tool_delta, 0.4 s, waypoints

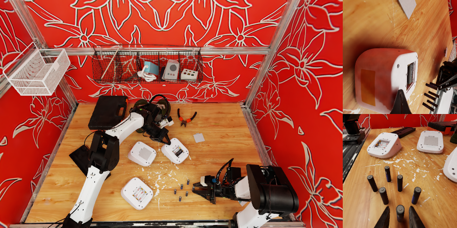R 112 837 291, -94 29 18, 19 0 98, 25. L -12 807 517, 68 71 -21, 55 -67 -50, 0. Camera 873, 0 75 67, 100 0 0

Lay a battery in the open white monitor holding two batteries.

R500500500499499500475 L492482511505496497500
